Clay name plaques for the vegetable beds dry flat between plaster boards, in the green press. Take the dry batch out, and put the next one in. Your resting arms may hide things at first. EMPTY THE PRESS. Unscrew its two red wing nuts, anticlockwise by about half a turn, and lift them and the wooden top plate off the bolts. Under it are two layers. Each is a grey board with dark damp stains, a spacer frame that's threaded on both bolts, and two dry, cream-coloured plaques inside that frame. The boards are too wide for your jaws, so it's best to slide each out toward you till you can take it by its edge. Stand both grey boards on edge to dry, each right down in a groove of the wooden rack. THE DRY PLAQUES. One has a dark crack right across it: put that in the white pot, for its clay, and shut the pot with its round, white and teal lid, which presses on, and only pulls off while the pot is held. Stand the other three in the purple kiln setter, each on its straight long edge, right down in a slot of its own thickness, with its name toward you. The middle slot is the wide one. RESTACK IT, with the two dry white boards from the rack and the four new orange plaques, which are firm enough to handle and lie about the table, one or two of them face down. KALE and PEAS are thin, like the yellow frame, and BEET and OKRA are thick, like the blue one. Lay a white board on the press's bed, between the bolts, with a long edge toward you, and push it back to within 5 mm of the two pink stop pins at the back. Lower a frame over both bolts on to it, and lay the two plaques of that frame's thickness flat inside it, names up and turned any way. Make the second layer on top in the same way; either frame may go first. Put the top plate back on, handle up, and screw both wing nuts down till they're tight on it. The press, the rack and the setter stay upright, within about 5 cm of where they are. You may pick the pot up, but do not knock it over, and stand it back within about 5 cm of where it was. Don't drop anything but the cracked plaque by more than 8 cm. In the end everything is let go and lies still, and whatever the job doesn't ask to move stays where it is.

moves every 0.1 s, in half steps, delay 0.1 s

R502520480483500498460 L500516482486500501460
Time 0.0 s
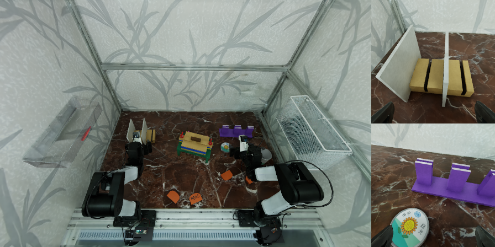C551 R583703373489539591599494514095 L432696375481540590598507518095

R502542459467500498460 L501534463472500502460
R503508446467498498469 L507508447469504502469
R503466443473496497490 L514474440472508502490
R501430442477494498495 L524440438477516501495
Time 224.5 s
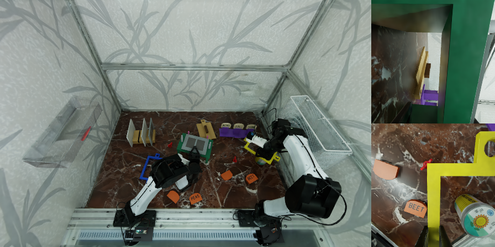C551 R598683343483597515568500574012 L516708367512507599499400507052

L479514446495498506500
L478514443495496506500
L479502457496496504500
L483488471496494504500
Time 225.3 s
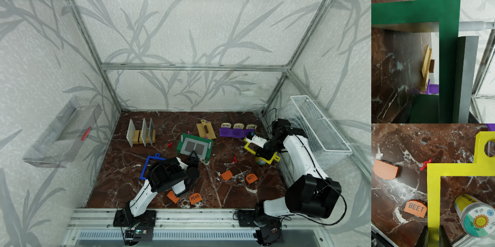C551 R598683343483597515568500574012 L514708360514512598507401511052

L485468465505494488500
L487468475506494487500
L488460486508482485500
L488452492508472485500
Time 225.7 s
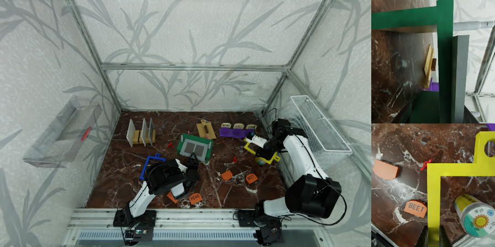C551 R598683343483597515568500574012 L513708356514513598509401512052

L487444496508464485500
L486438498509460484500
L484440499510468482500
L486448498512476481500
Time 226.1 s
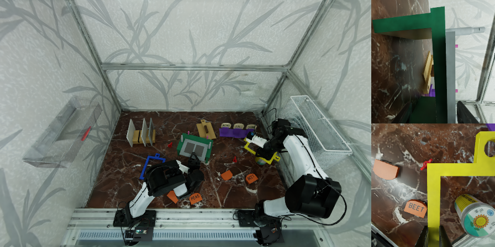C551 R598683343483597515568500574012 L513706356503513599510401512052

L487456494510484482500
L491456495510488480500
L497456495510490480500
L498456496510492480500
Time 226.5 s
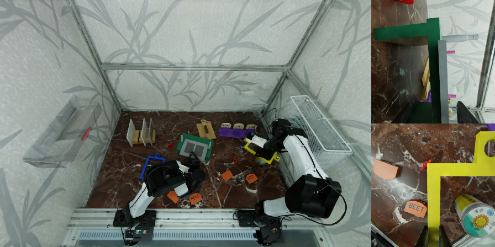C551 R598683343483597515568500574012 L511705356497512599510401512052

L501458496509494481500
L501464499508496483500
L500478500505496488500
L500494500
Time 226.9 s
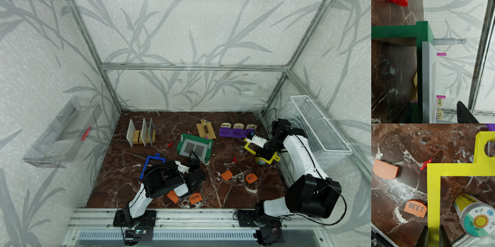C551 R598683343483597515568500574012 L511700356495508600502400508052

hold
L503504500
L503506500
L503506500
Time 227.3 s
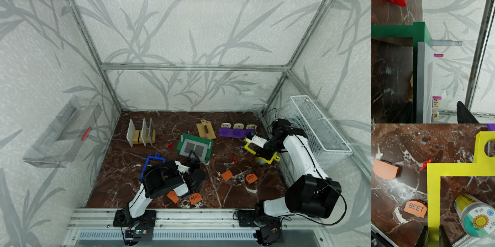C551 R598683343483597515568500574012 L511699356494507600500400507052

L503506500
L500506500
L500506500
L500506500
L500506500
L500506500
L500506500
L500506500
L500506500
L500504500
L500504500
L500504500499502501460
L500504500499502501460
L500504500499500501466
L497502500500500500487
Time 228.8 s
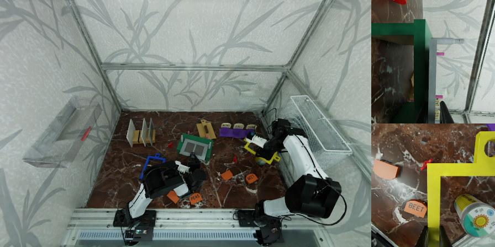C551 R598683343483597515568500574012 L511700356495508600501400508009

L497498500500500500495
L497500500500500500495
L497500500500500500495
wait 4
L497504497499498501495
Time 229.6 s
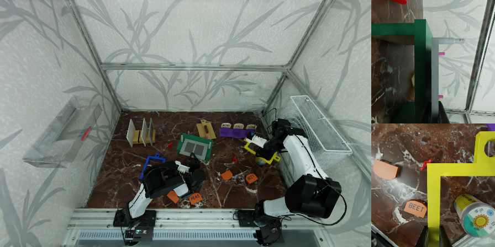C551 R598683343483597515568500574012 L511700356495508600501400508006

L494508497499498504495
L488504489496496507495
L479502481495496509495
L468508461490498523495
L460516443485500535495
L436506445478502545495
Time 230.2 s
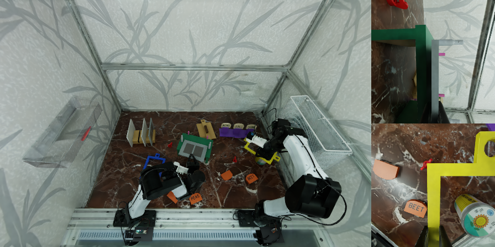C551 R598683343483597515568500574012 L509700352496510599504401510006

L417494455473502557495
L395480465468502565495
L388470466464504567495
L381466468461506567495
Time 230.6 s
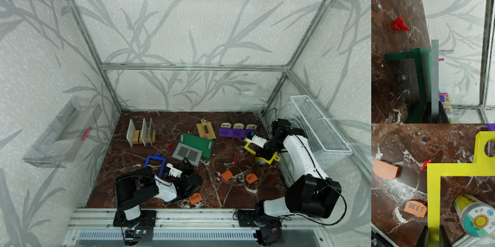C551 R598683343483597515568500574012 L499694345497519598521404519006

L376462467460508566495
L379462464457514566495
L382460461451522569495
L384448471450530562495
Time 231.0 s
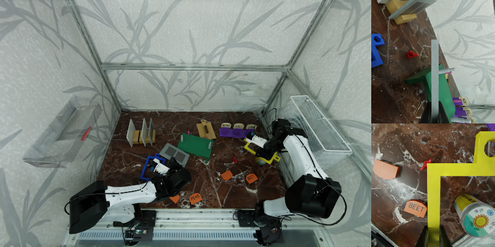C551 R598683343483597515568500574012 L482686341495535594544417533006

L384434479449534554495
L383446492447538550495
L391464499446542548495
L400490510443546548495
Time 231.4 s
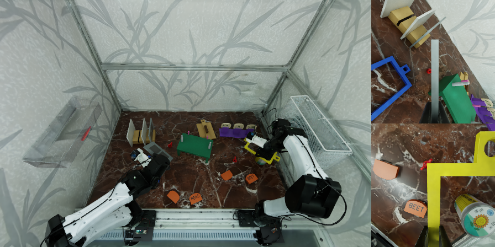C551 R598683343483597515568500574012 L461675341492554584562437546006

L410500519443552546495
L416510546441556541495
L416512570441558539495
L425510605447564533495
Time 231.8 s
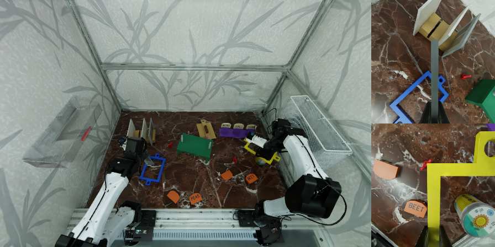C551 R598683343483597515568500574012 L440678346486578561577470556006

L430504626455566529495
L447492643469568523495
L456484651478568518495
L467480648486562512495
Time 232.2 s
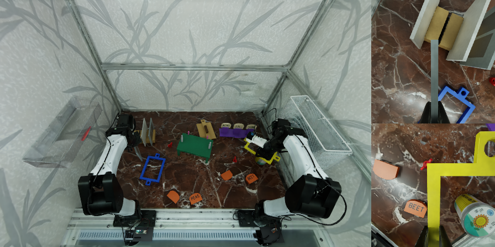C551 R598683343483597515568500574012 L428684366490592538592494539006

L472480642491556508495
L480482621495546506495
L484486604499538504495
L490488571500526503495
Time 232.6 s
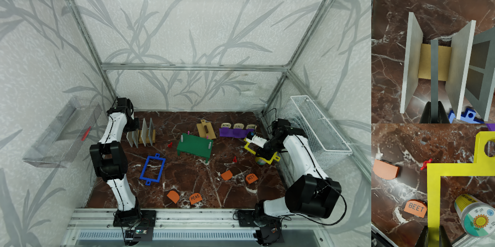C551 R598683343483597515568500574012 L423685391496594534599499515006

L491488551501518501495
L493484526501510501495
L496480513504506501495
L496478504504504501495
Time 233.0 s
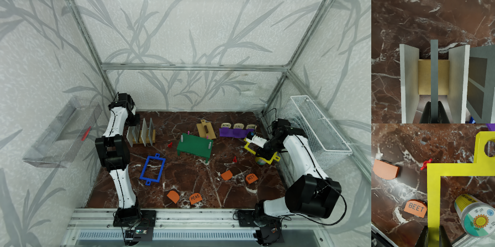C551 R598683343483597515568500574012 L422687399498595532600500506006

L495478506506502500495
L496478507507502501495
L495476509507502501495
L495478509507502501495
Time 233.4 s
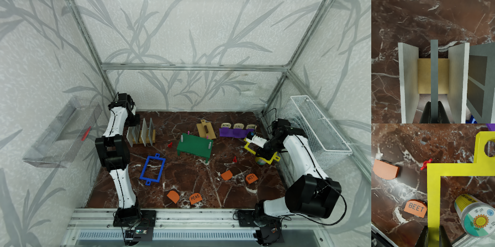C551 R598683343483597515568500574012 L422687398499595532600499505006

L496480507507500501495
L499488504
L499492501
L501492501
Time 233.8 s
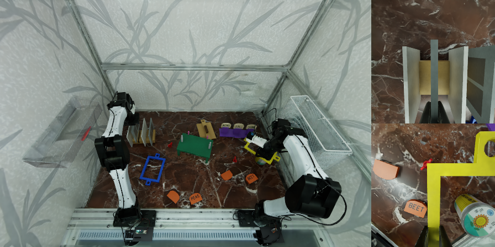C551 R598683343483597515568500574012 L422685399499594534600500505006

L501492501
L501492501
L501492501
L500494500
L500494500
L500494500
L501496499
hold
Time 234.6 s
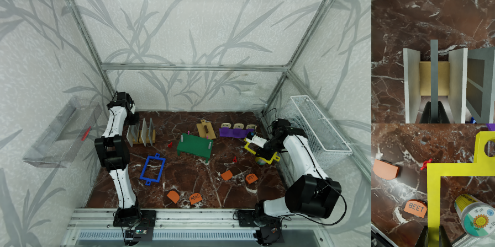C551 R598683343483597515568500574012 L422685400499594535600500505006

hold
hold
hold
L501504499
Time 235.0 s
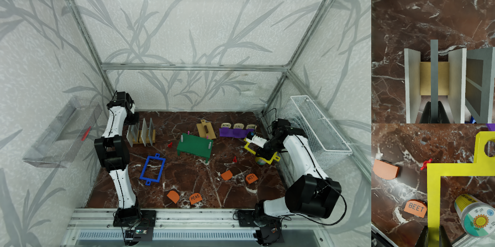C551 R598683343483597515568500574012 L422684400498594535600500505006

L500504497
L499504499
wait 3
L501512501
L503520500497502500495
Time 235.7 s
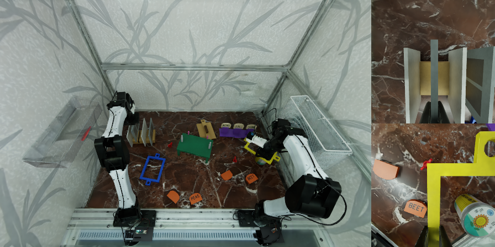C551 R598683343483597515568500574012 L422684399498594535600500505006

L503524500
L503520503
L500520506
L499520504
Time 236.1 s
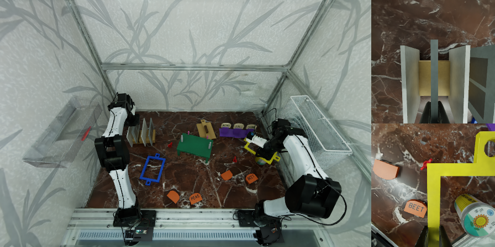C551 R598683343483597515568500574012 L422687399499594534600500505006

L499522504
L500522503
L499514504
L499508504
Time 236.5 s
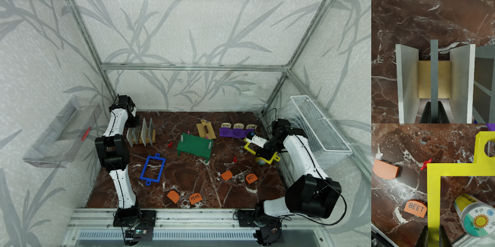C551 R598683343483597515568500574012 L422690399499594533600500505006

L499502504
hold
hold
hold
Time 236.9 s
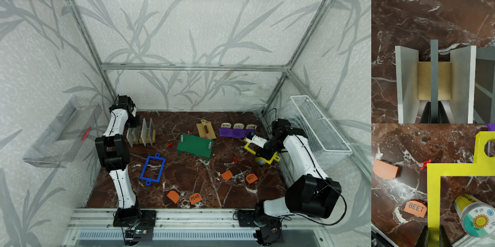C551 R598683343483597515568500574012 L422691399499594534600500505006

L501504501
L504504501
L503504500
L501504501
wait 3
L503504503
L503508503
L503520503
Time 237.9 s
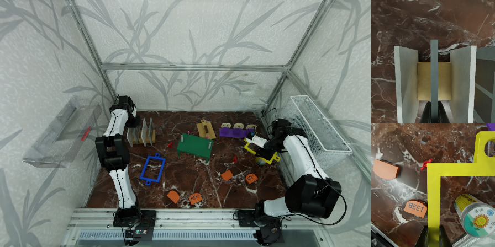C551 R598683343483597515568500574012 L422691400499594534600500505006

L501530501
L500536500
L499530501
L499522504
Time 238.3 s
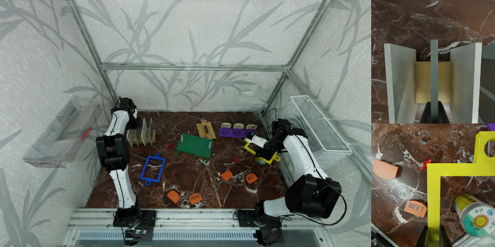C551 R598683343483597515568500574012 L422695399499594533600500504006

L499520504
L499520504
L500522503
L500516503
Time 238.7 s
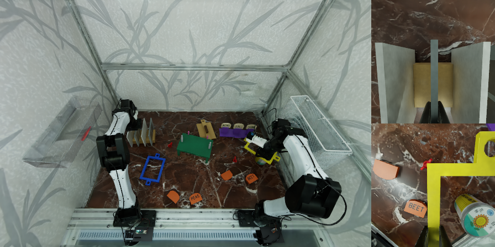C551 R598683343483597515568500574012 L422698399499594534600500504006

L499512501
L500512497
L500512497
L501512496
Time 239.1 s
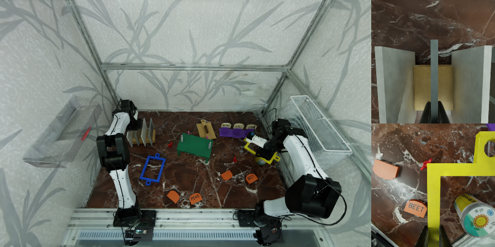C551 R598683343483597515568500574012 L422698400499594535600500504006

L501512496
L501512496
L501512496
L501510496
L501512496
L500512497
L501512490493502499517
L502514483490502499517
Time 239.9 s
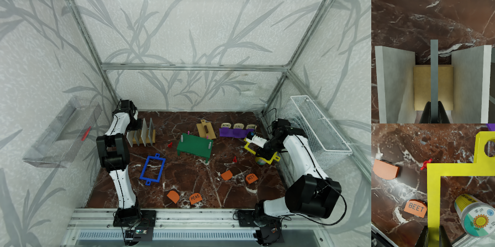C551 R598683343483597515568500574012 L422698400499594535600500504007

L503498473486502498514
L504478463486500498500
L504442450484500497500
L504406445487498499500
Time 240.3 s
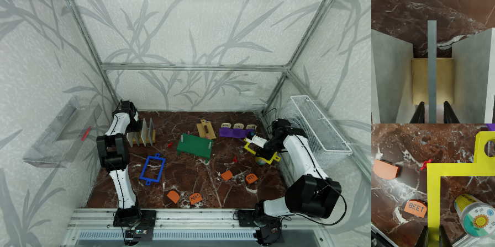C551 R598683343483597515568500574012 L423700396500596529600499504022

L511360451492498500500
L523330453
L533330481504498501500
L538350497508498500500
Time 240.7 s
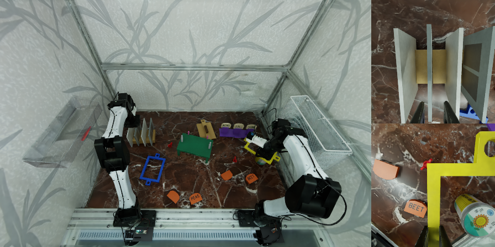C551 R598683343483597515568500574012 L425680394500596530600499504022

L534394501508498500500
L526440501503498500500
L518488495494496500500
L515502498494496500500
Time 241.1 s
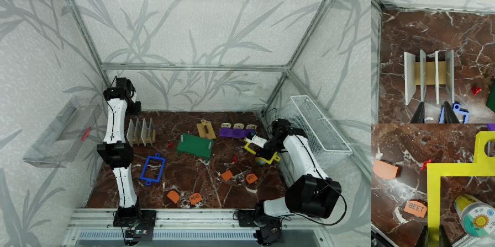C551 R598683343483597515568500574012 L431659398500591542600499503022

L511536518497496500500
L507560544501498499500
L502590531500498500500
L501584514504498501500
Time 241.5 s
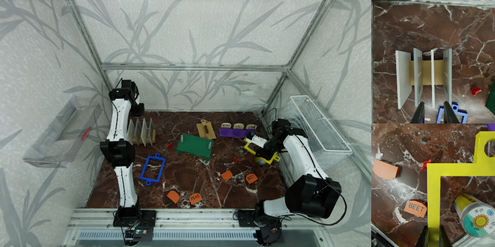C551 R598683343483597515568500574012 L433667399500593537600499503022

L500572497504498501500
L500542500511498502500
L496516507514498502500
L497510503511498502500
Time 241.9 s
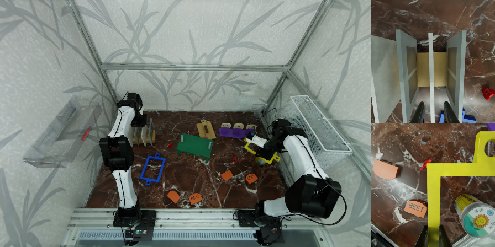C551 R598683343483597515568500574012 L434686395501596529600498503022

L496492507511498502500
L496480507510498501500
L496470510510498501500
L496468507509498502500
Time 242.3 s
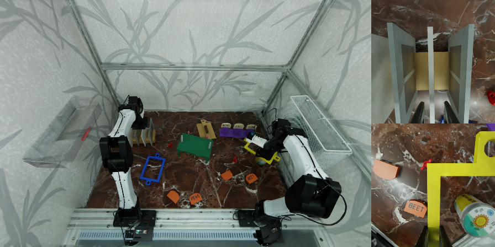C551 R598683343483597515568500574012 L434690395500595530600499503022

L496468504509498502500
L496468504507498501500
L497470503507498501500
L497478503
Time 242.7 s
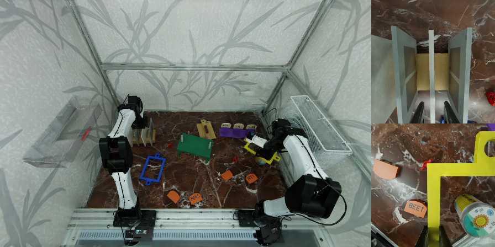C551 R598683343483597515568500574012 L434689396500595532600499504022

L499488501
L499496501
hold
hold
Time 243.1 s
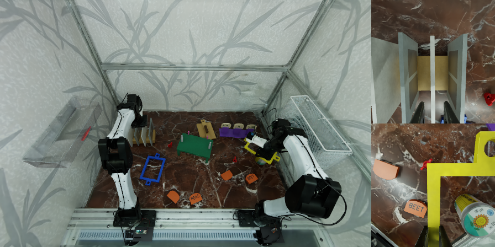C551 R598683343483597515568500574012 L434686396499594534600499504022

L500504497
L500504497
L499504499
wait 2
L499520507
L498534511
L496540513
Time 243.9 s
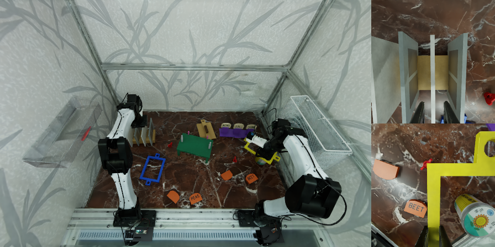C551 R598683343483597515568500574012 L434686396499594534600499504022

L498550514
L499556513
L499556513
L499558510
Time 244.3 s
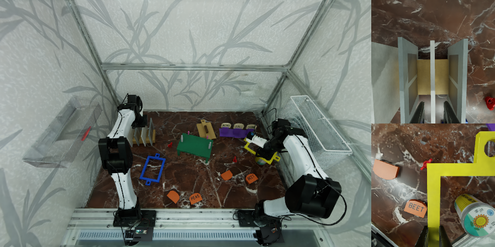C551 R598683343483597515568500574012 L434687398499593536600499504022

L498558509494500500500
L499558507
L499558507494500500500
L499552507493500499500
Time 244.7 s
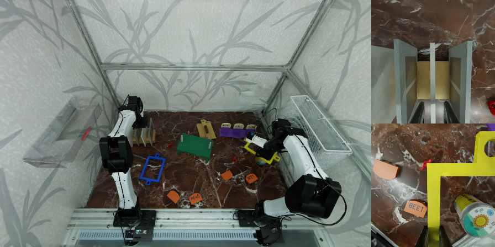C551 R598683343483597515568500574012 L433691399499593536600499504022

L499546504493500499500
L499542501493500499500
L500536503
L501534501
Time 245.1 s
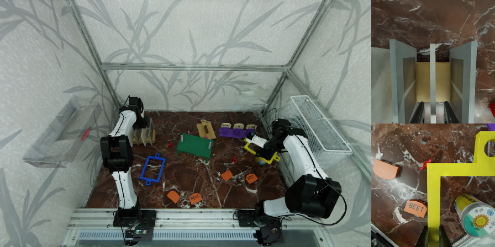C551 R598683343483597515568500574012 L433692400499593536600499504022

L501536501
L500532500
L500524497
L500510497
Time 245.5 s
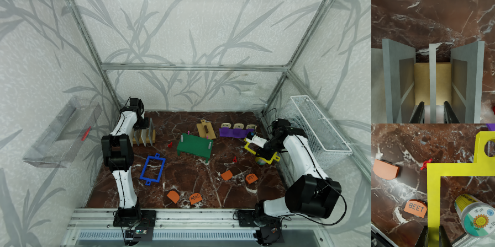C551 R598683343483597515568500574012 L433696400499594534600499504022

hold
hold
hold
L501498499500502500478
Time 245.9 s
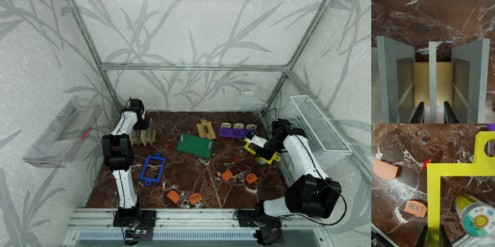C551 R598683343483597515568500574012 L433697400499594533600499504022

L500498500500500500478
L500498500500500500492
L500498500500500500495
L500498500500500500495
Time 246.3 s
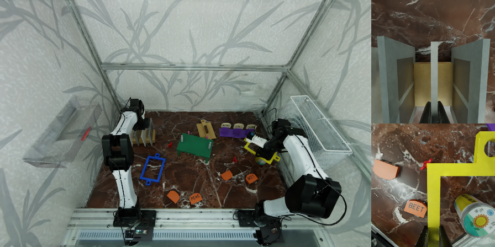C551 R598683343483597515568500574012 L433697400499594533600499504006

L501500499500500500495
L500500494497500500495
L499498489
L499486483493500499495
L502476477490500499495
L499452486496500502495
L496434504504498504495
L495418503513496509495
L495412493518494513495
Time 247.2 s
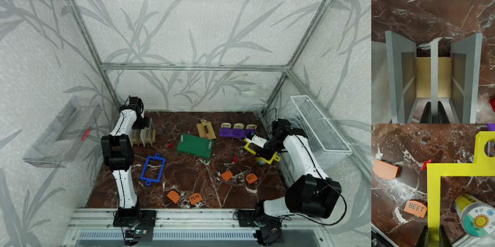C551 R598683343483597515568500574012 L433692399499595531600500504006

L502390462525488520495
L510354441535486524495
L521328435549482520495
L525318442563476514495
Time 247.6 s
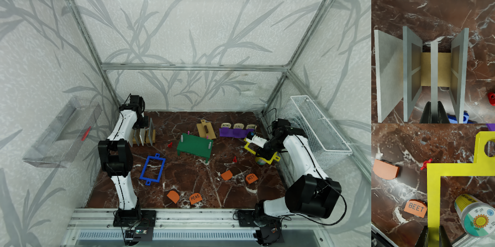C551 R598683343483597515568500574012 L435681392491592537599507507006

L528352442569466498495
L533384439573458482495
L538416424579448460495
L542426417588440444495
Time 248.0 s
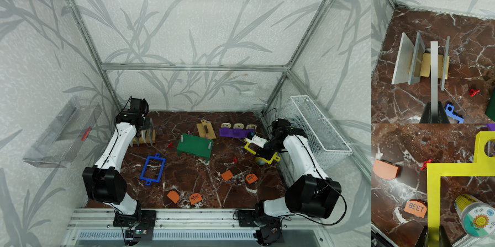C551 R598683343483597515568500574012 L442664379485579559598503520006

L557440409596436423495
L569444411603434409495
L591456428600440394495
L607464443594446383495
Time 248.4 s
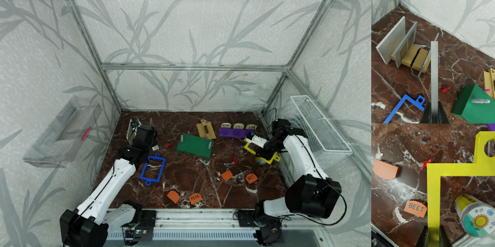C551 R598683343483597515568500574012 L455665359491558581587465536006

L615474461584450376495
L620482468574454373495
L615494477563456376495
L612506480554458382495
